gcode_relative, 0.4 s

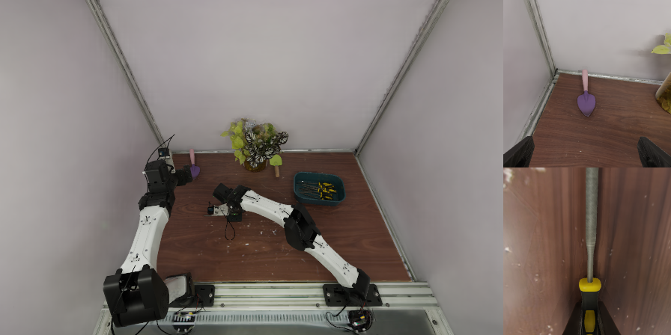R 329 149 19, 23 13 -96, 97 2 24, 14. L 400 365 275, 89 13 -44, 14 -99 0, 93. Camera -126 50 897, 65 1 -76, 0 -100 -2

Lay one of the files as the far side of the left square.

T1 G91 G1 X-0.3 Y-0.1 Z-0.6 A0.0 B0.0 C0.0 S0.0
